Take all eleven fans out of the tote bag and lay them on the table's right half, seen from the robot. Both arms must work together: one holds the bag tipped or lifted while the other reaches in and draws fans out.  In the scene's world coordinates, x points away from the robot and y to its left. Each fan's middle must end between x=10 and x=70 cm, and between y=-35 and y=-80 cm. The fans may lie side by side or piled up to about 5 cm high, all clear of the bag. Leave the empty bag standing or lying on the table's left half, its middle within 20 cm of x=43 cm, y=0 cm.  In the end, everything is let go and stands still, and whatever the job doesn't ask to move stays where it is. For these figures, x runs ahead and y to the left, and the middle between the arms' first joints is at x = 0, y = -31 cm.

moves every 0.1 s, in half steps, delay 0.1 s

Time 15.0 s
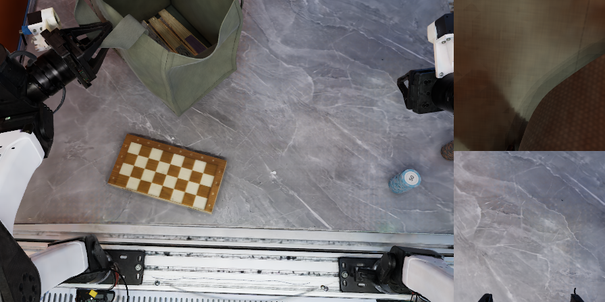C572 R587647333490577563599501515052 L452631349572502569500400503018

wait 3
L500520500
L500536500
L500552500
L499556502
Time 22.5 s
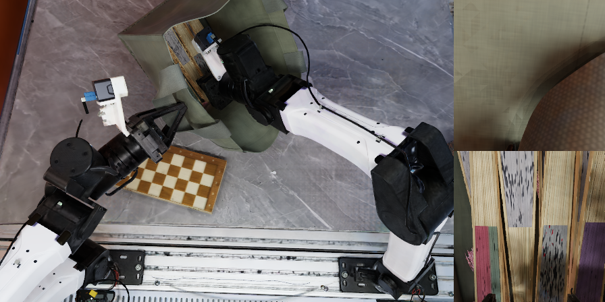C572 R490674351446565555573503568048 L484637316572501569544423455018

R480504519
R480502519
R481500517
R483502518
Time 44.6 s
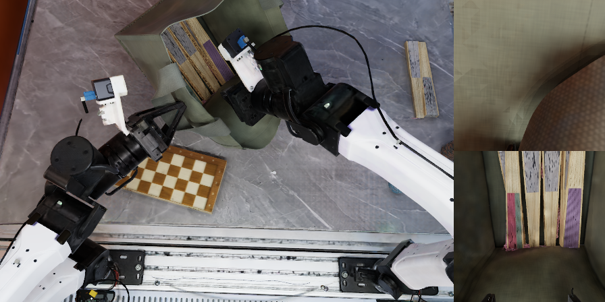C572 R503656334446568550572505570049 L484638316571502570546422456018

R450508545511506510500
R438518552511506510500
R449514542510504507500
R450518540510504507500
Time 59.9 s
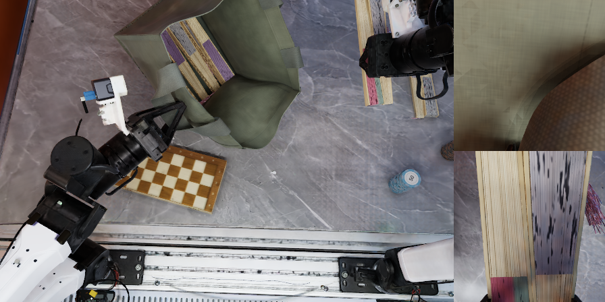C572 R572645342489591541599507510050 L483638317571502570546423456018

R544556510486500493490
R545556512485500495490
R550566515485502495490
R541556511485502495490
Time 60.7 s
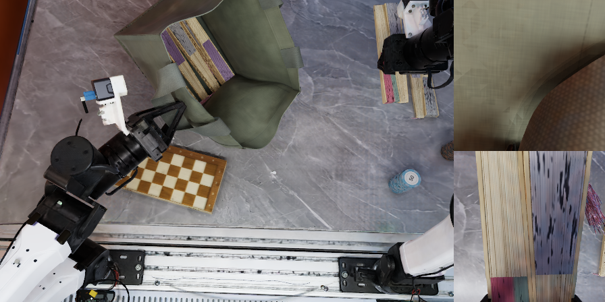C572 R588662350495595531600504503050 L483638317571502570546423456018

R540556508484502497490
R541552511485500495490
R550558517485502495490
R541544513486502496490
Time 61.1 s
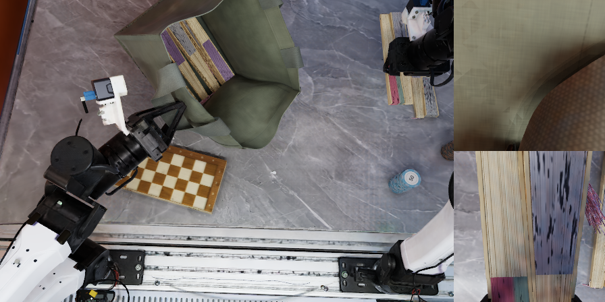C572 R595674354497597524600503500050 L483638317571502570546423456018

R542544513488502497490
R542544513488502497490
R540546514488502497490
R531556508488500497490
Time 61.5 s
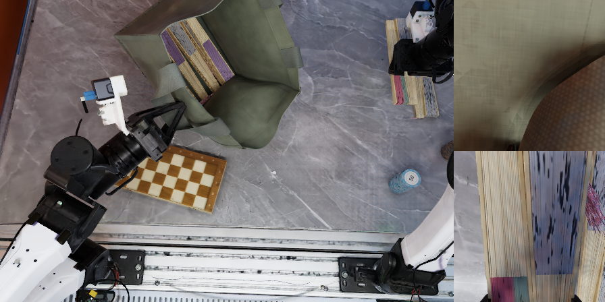C572 R601681357499598521600502497050 L483638317571502570546423456018

R524556500490500498490
R516548499492498498490
R511536492492498498490
R504538482489498499490
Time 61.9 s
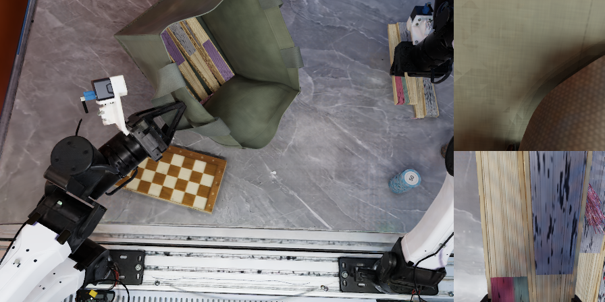C572 R604688360500598521600500497050 L483638317571502570546423456018

R501540478488498501490
R500542478488498501490
R500540478488498501490
R500538478488498501490
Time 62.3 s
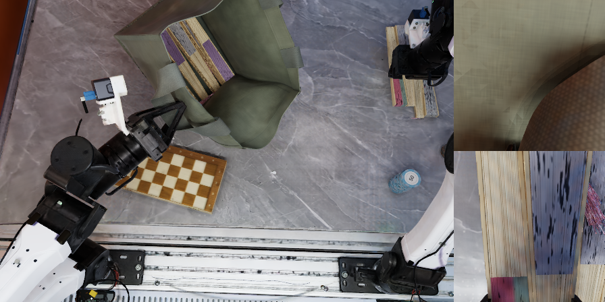C572 R605692360501598521600500497050 L483638317571502570546423456018

R500534478488500501490
R500534478488500501490
R499534475488500501490
R499528475488500501490
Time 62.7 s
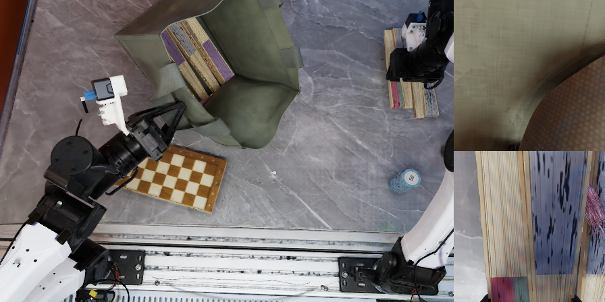C572 R605694360501598521600500497050 L483638317571502570546423456018

R499522475488500501490
R499518475488500501490
R499516475488500501490
R498518472488500503490
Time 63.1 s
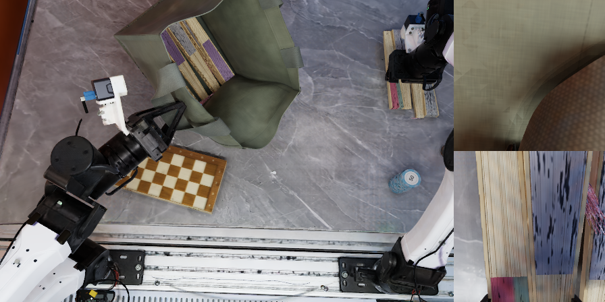C572 R605695360501598521600500497050 L483638317571502570546423456018

R499514475488500501490
R499512479490500502490
R499506484493500501490
R500502491
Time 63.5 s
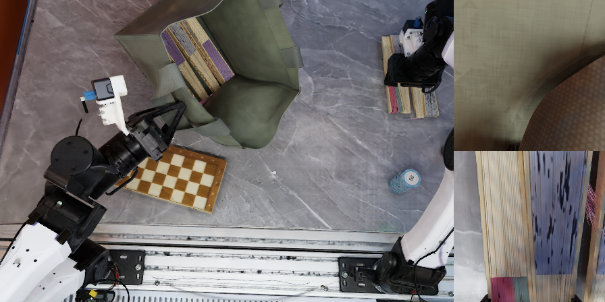C572 R604697358500599517600500497050 L483638317571502570546423456018

R500500496
hold
hold
hold
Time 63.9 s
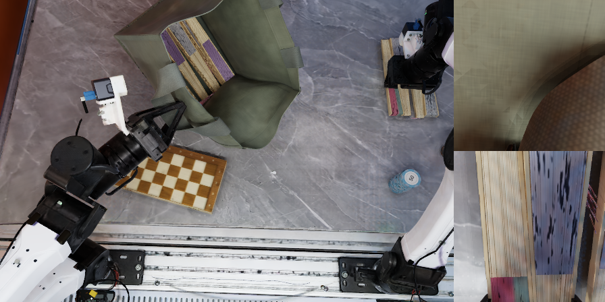C572 R604697357500599516600501497050 L483638317571502570546423456018

hold
R501498503500498500514
R499498502500498500511
R501498503500500500510
hold
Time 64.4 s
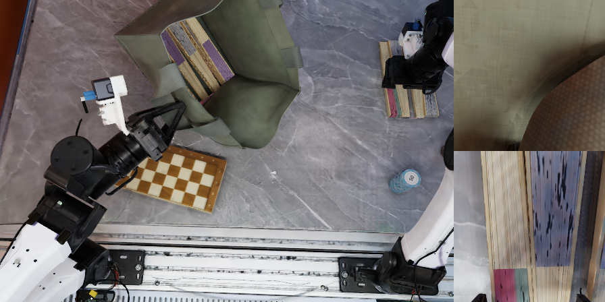C572 R604697357500599516600500497060 L483638317571502570546423456018

hold
hold
R495454496
R491408491503500499500
R469374481511496501500
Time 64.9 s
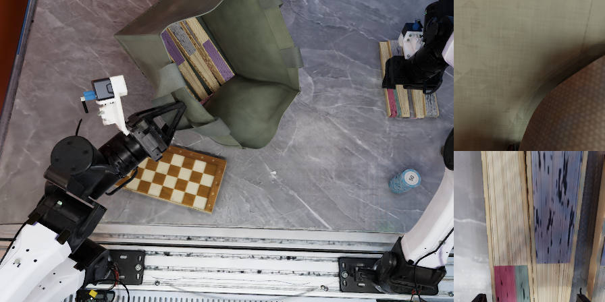C572 R604695356500599514600501497060 L484638317571502570546423456018

R452350471517492501500
R427344457526486501500
R409358453529482505500
R399380446528480507500
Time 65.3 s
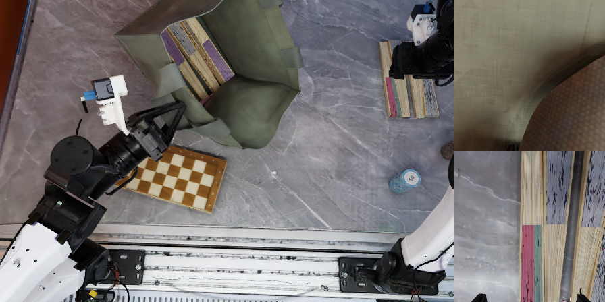C572 R597673353500597525600499503060 L484638317571502570546423456018

R399392446527480508500
R403396448529480509500
R402392449529480509500
R400392449531480510500
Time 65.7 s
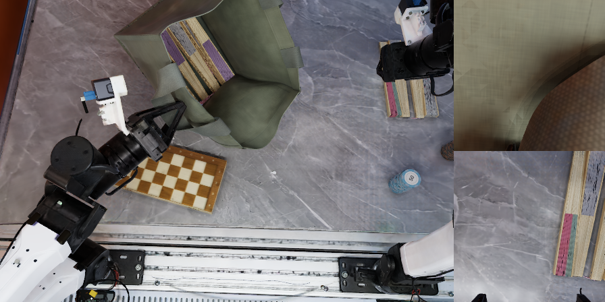C572 R581655344494592540599500517060 L484638316571502570546423456018

R396396449532480513500
R391408446531476515500
R388416447532474517500
R394434452529476518500
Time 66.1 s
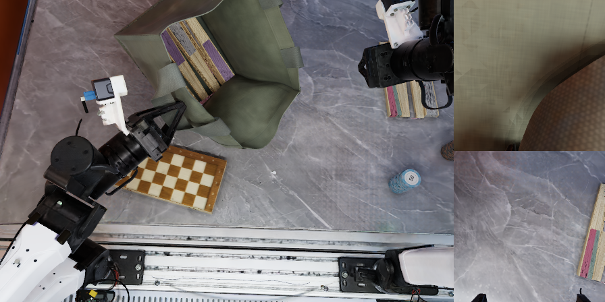C572 R566642337485585550596500530060 L484638316571502570546423456018

R403444463528478520500
R409448472528480520500
R409450477527478522493
R406450478529476523493
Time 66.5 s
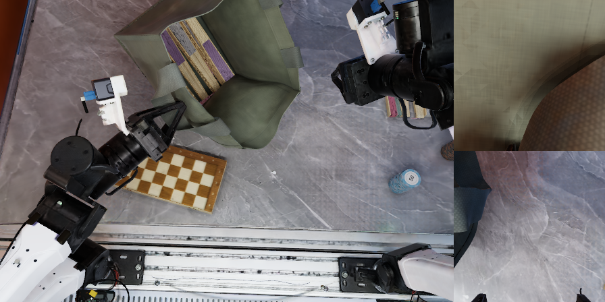C572 R552637331473579555591502542057 L484638316571502570546423456018

R409452477528476524500
R407450476528476524500
R405448477530476525500
R406448480530476525500
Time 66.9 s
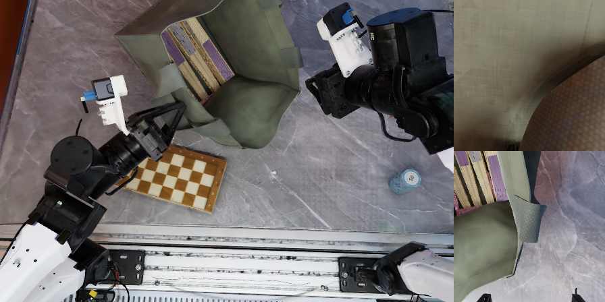C572 R538634327461572557584503554054 L484638316571502570546423456018

R404460488528478524494
R404470497526480524494
R402476502525482523500
R407496518517488519500
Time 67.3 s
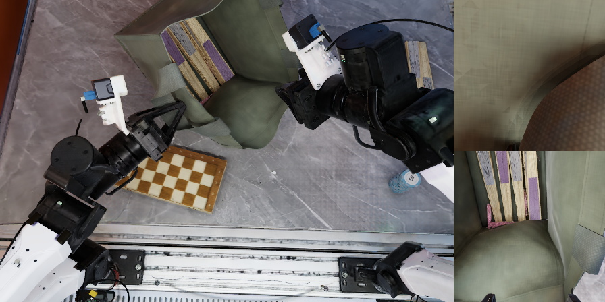C572 R525633324449565556576503565049 L484638316571502570546423456018

R413514534513494515500
R420530542510498511500
R445516532508500511500
R450512532508500511500
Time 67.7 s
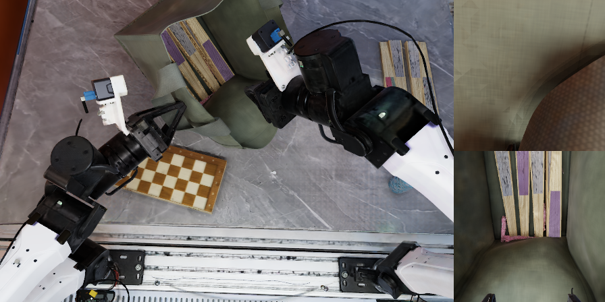C572 R513641328446565554573503569049 L484638316571502570546423456018

R448512535508502511500
R436526541506502510500
R446514530506502510500
R444508533508502511500
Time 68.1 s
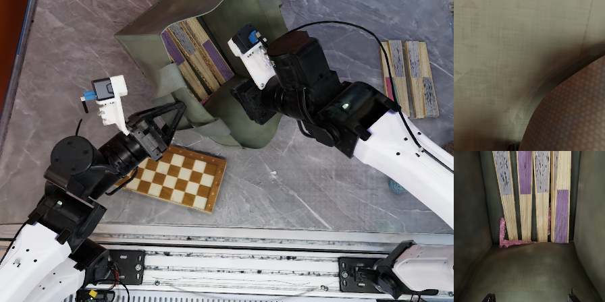C572 R507650332448568552573503568049 L484638316571502570546423456018

R442498539511502514500
R431508547511500514500
R444500535509500513500
R444502533510500511500
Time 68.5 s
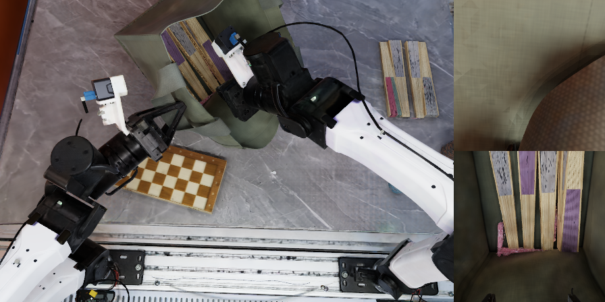C572 R501658337449569551573503568049 L484638316571502570546423456018

R439500535511502514500
R428508544513502515500
R442504534511502514500
R446510534509502513500
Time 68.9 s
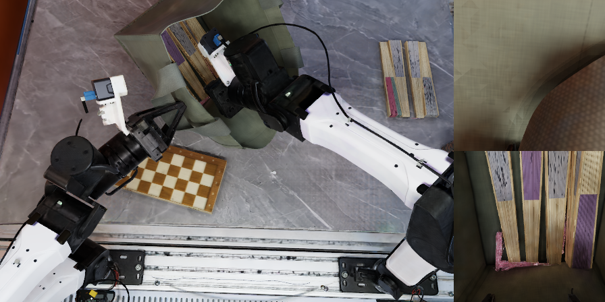C572 R494666341449570551573503568049 L484638316571502570546423456018

R442506539511502514500
R433508544513502515500
R443506533511500514500
R448502526511500514500
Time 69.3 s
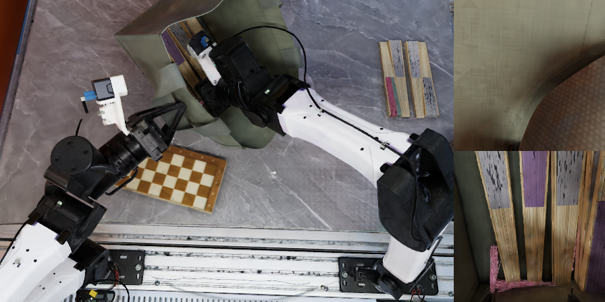C572 R489674346450570551573503568049 L484638316571502570546423456018

R452492526513500515500
R451486528513502515500
R456486523511502514500
R460486519509502513500
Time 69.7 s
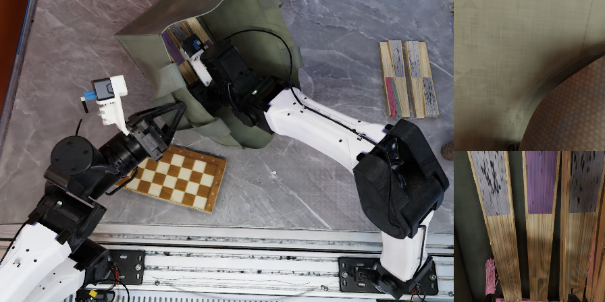C572 R485678349449569552573503568049 L484638316571502570546423456018

R463482518509500513500
R465482517509500513500
R466482515509500513500
R465484512509500513500
